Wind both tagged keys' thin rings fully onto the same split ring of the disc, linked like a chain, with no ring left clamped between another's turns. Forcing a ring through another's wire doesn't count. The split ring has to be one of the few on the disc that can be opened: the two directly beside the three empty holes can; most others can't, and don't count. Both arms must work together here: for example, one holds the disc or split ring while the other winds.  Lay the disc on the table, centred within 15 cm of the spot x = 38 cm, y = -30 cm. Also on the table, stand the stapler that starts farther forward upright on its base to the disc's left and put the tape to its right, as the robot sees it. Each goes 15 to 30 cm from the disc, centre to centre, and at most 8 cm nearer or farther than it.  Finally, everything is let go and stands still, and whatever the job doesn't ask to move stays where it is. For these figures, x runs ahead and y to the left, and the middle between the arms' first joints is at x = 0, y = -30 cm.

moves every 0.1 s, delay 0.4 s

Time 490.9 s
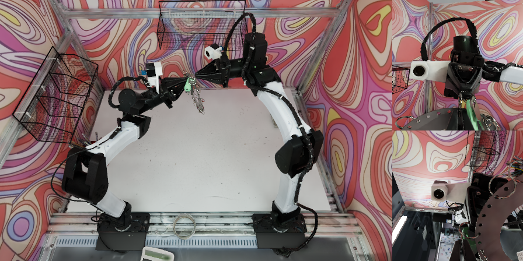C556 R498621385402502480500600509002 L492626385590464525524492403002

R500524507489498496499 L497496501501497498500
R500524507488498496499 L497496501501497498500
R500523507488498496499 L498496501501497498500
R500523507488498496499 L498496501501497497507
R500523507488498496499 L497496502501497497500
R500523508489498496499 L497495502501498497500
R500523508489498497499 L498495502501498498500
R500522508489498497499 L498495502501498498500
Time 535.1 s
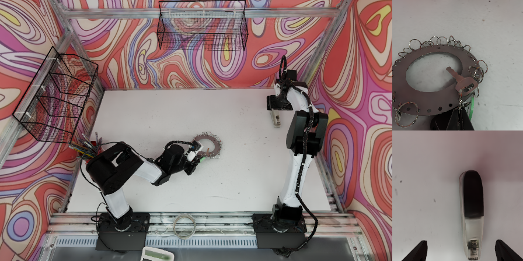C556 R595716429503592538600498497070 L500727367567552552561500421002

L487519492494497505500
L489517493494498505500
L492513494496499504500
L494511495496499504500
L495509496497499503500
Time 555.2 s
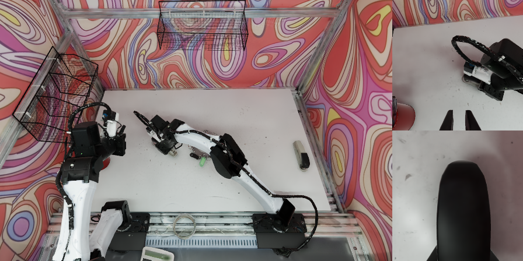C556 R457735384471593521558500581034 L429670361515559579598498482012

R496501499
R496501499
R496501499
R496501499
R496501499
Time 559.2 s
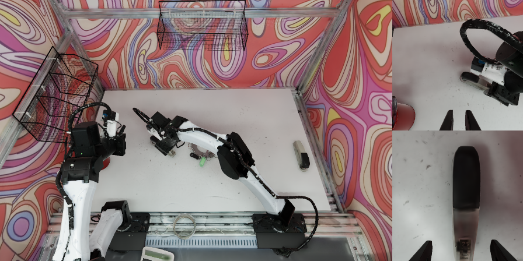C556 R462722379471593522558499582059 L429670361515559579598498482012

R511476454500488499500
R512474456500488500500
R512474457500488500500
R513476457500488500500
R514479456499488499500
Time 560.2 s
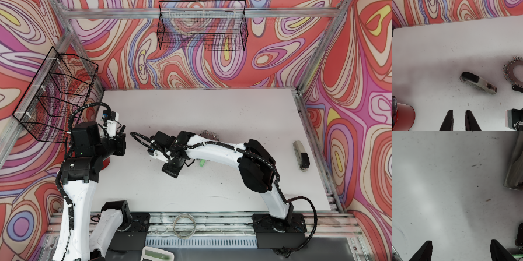C556 R473714347478597511537498593059 L429670361515559579598498482012

R517483456499489497500
R519484457499489497500
R520487457499490496500
R519488461499491497500
R517490466499492497500
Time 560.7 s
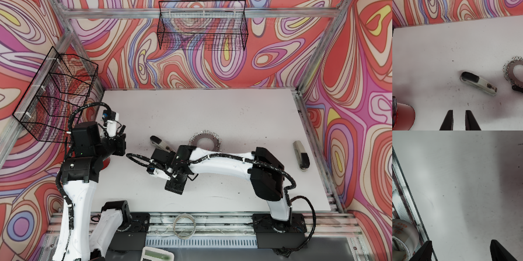C556 R477712329482598506523498597059 L429670361515559579598498482012

R516490473499494497500
R512490483499497499500
R510494489500498500500
R509498492
R507499493500499501500
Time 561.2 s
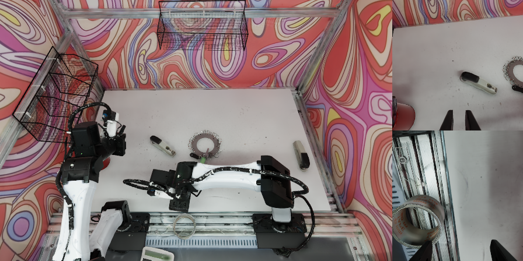C556 R482711312487599502509499600059 L429670361515559579598498482012

R503498494
R501496495500499503500
R500496495500499503500
R501497495500499503500
R501496495500499503500
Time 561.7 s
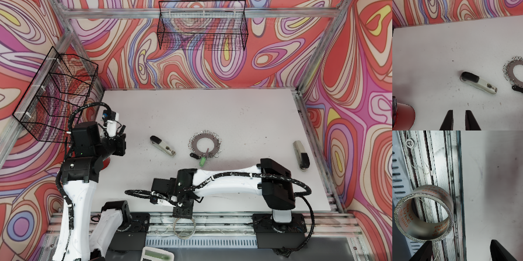C556 R485714308491600501506499600059 L429670361515559579598498482012

R501495496
R500491498500499503500
R499490499500500503500
R500490499
R500490499
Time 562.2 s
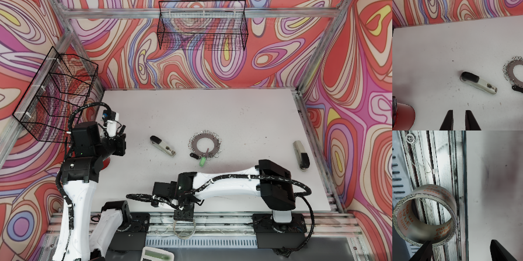C556 R485717306491600501505499600059 L429670361515559579598498482012

R500490499
R500493499
R501497499
hold
hold
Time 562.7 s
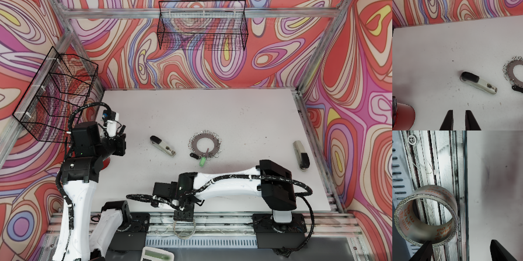C556 R485716306490599501505499600059 L429670361515559579598498482012

hold
R501511498500499499475
R500521496500499499475
R500527496500500500486
R497528497
R494522499
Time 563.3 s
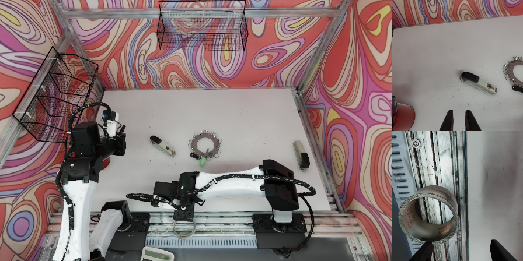C556 R485715306488599501505499600054 L429670361515559579598498482012

R492520500
R492520501
R495522501
R497520501
R498519501
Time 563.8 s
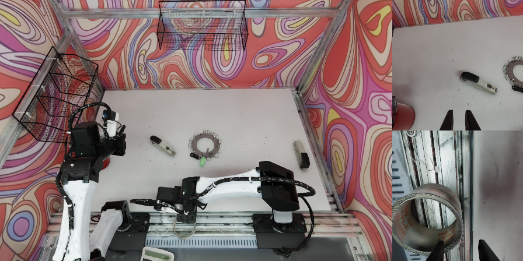C556 R487721304488599501504500600035 L429670361515559579598498482012

R498519501
R498521501
R498522501
R498520501
R498517501
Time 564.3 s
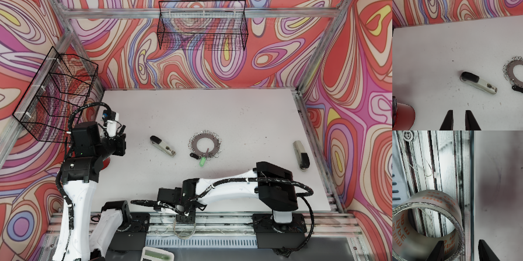C556 R485724304487599501504499600035 L429670361515559579598498482012

R499514501
R499513501
R500513501
R500512500
R500512500
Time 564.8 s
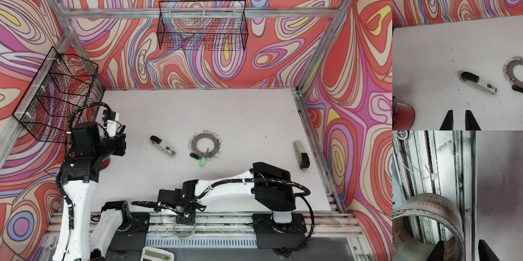C556 R485727304486599501504499600035 L429670361515559579598498482012

R501511500
R501506500
R500502500
hold
hold
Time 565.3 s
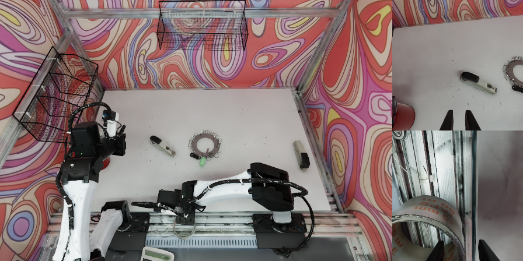C556 R485729304488599501504499600035 L429670361515559579598498482012

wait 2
R500500501500500500465
R500500501500500500465
R500500500500500500486
R500500500500500500493
R500500500500500500493
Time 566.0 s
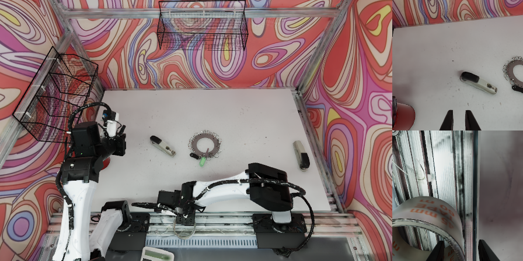C556 R485730304488599501505499600024 L429670361515559579598498482012

R500500500500500500493
hold
hold
hold
hold
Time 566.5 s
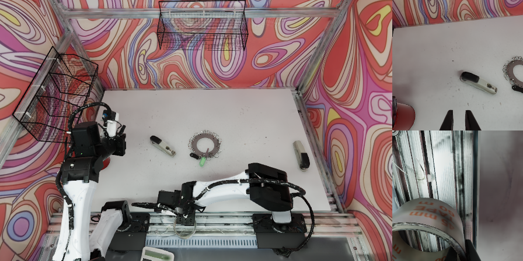C556 R485730304488599501505499600008 L429670361515559579598498482012

hold
hold
hold
hold
hold
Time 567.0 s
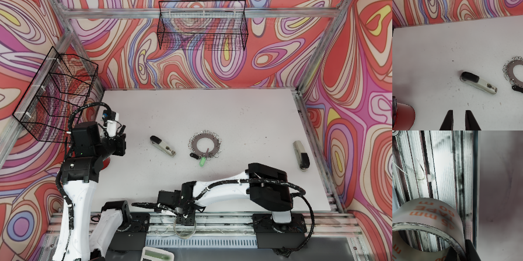C556 R485730304488599501505499600008 L429670361515559579598498482012

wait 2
R500482501
R500465500
R503450505500502500493
R507440509500504501493
R521449519500508501493
R532462527500512500493
R539476533500516499493
R532487523500512499493
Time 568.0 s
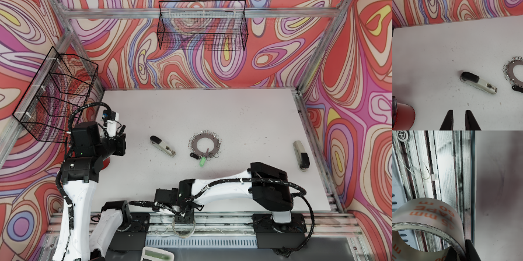C556 R484724305489599501505500600008 L429670361515559579598498482012

R531492521500511499493
R530492524501512501493
R534492529501515501493
R525490525501512502493
R523491524501512503493
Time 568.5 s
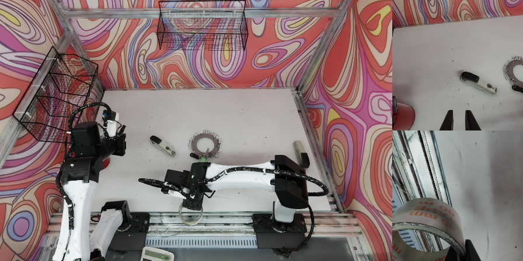C556 R494714314490599502520500598008 L429670361515559579598498482012

R527493525501512502493
R533494529501514502493
R524492523501511502493
R523492522502511502493
R526494523502511502493
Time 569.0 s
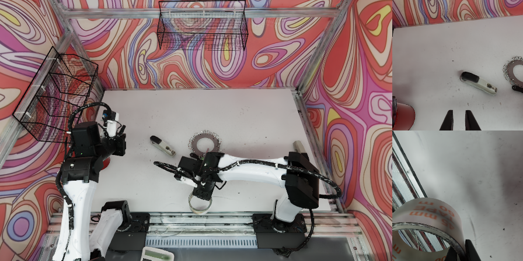C556 R505714323491600504535500594008 L429670361515559579598498482012

R533495528501514502493
R525494524502511502493
R523493523502510502493
R524494523502509502493
R531495528502512502493
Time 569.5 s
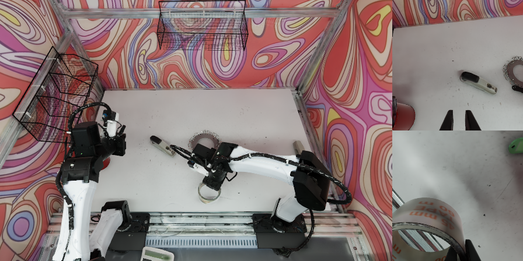C556 R516714333492600505552499586008 L429670361515559579598498482012

R524494522502509502493
R523494521502508502493
R524495523502509502493
R530495529502512502493
R523495522502509502493
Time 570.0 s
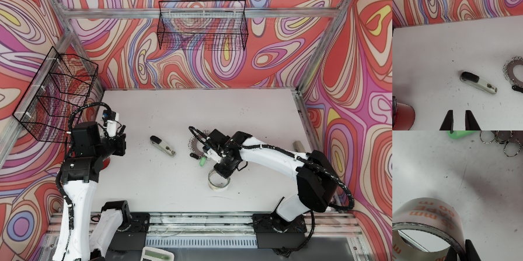C556 R527714344494600507568499574008 L429670361515559579598498482012

R521495521502508502493
R522496523502508502493
R528496530502511502493
R521496525502509501493
R518495526502508502493
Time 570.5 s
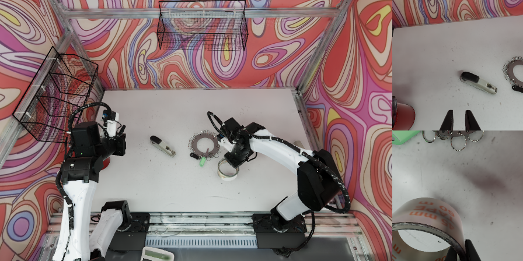C556 R538714354495600508579499562008 L429670361515559579598498482012

R520494529503509502493
R526494535503512502493
R520494528503509501493
R519494528503508501493
R522494529503509501493
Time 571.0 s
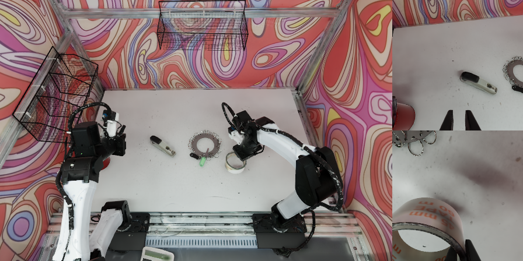C556 R548715361496600508587499549008 L429670361515559579598498482012

R528494535503512501493
R523494527503510501493
R520499526503509501493
R521504526502510501493
R521506527502510501493
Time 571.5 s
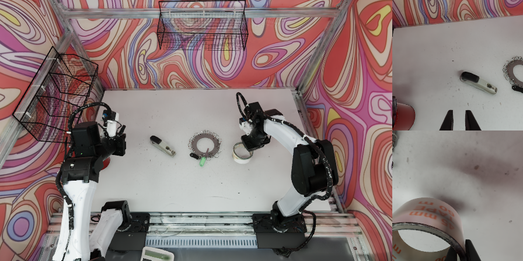C556 R558716372498600509594499534008 L429670361515559579598498482012

R517511522503508501493
R508513515504504501493
R503514511504502501493
R501512506
R501512503
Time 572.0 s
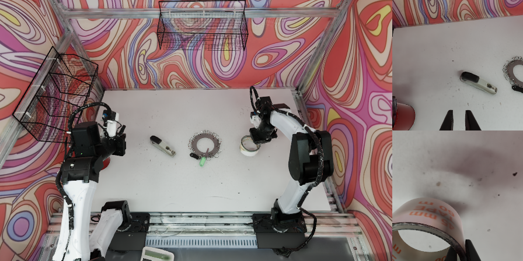C556 R568719381499600508598499520008 L429670361515559579598498482012

R501510503
R501510502
R500510502
R500507502
R500507502
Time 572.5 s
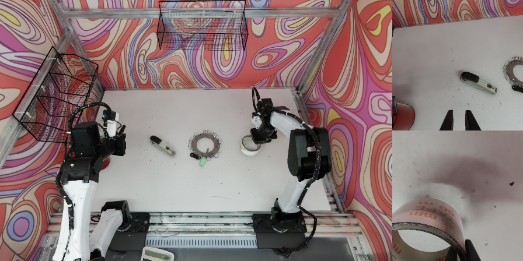C556 R569724383499599511598499518008 L429670361515559579598498482012

R501508501
R501508501
R501506500
R500502501
hold
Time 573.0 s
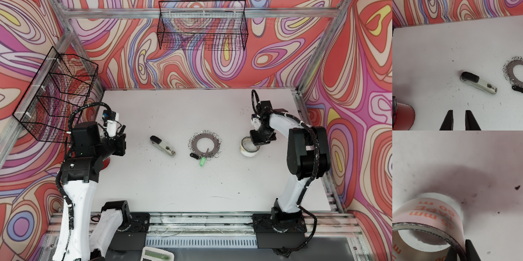C556 R569728384499599511598499518008 L429670361515559579598498482012

hold
hold
hold
hold
hold
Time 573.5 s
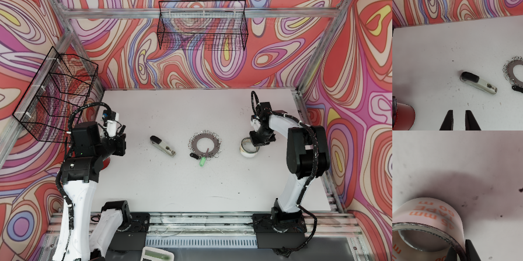C556 R569729384499599512598499518008 L429670361515559579598498482012

hold
R500500500
R500502500
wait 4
R500501500500500500528
R500501500500500500528
R501501500500500500521
R501499501
hold
hold
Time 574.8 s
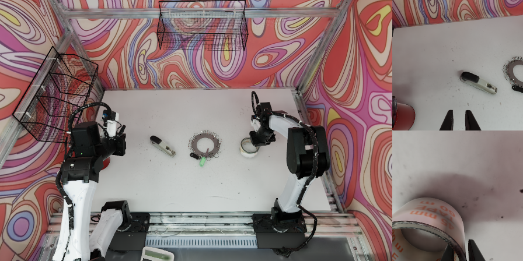C556 R569730384498599512598499518024 L429670361515559579598498482012

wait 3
R500487500
R500474500
R502461497
R503451495
R507443485
R511440477
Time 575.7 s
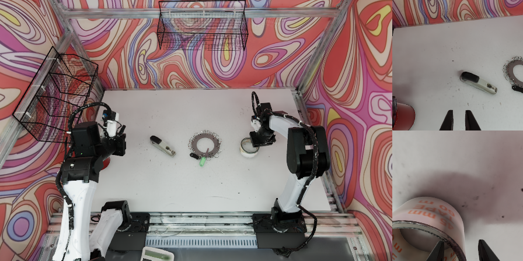C556 R569730383498599511598500517035 L429670361515559579598498482012

R513439471
R513441468
R509459475
R504476482498498499500
R501491488497498499500
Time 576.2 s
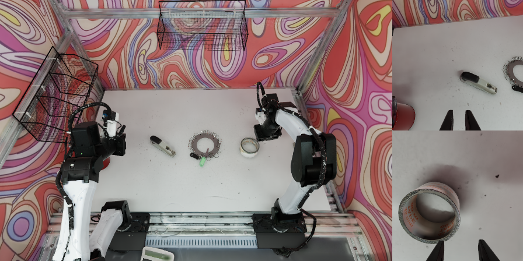C556 R571713381498599513599500516035 L429670361515559579598498482012

R500494493
R500494497
R500493499
R500494501
R500495501
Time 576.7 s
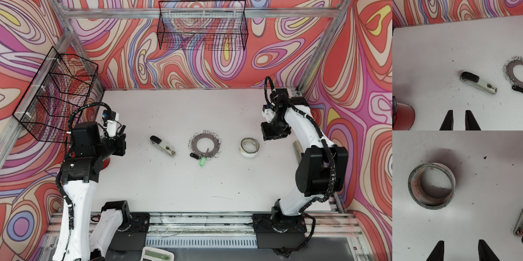C556 R574701375499599511599500516035 L429670361515559579598498482012

R500496500
R501497500
R501498500
hold
hold
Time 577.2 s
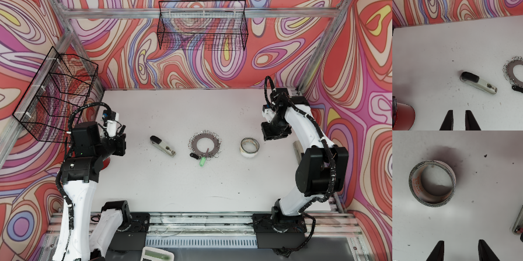C556 R574700374499599510599500517035 L429670361515559579598498482012

hold
hold
hold
hold
hold
